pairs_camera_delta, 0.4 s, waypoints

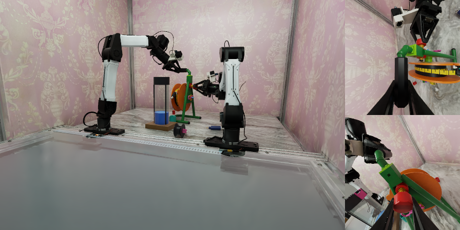R 140 -166 1199, -85 -17 50, 40 42 82, 32. L 37 -277 1236, 75 55 36, -35 80 -48, 24. Camera 273, 0 -98 -19

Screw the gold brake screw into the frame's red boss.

R: position x=-8 y=-6 z=+0 rotation rx=-8.5 ry=-2.1 rz=-0.1 grip=-32 | L: position x=+0 y=+0 z=+0 grip=-24
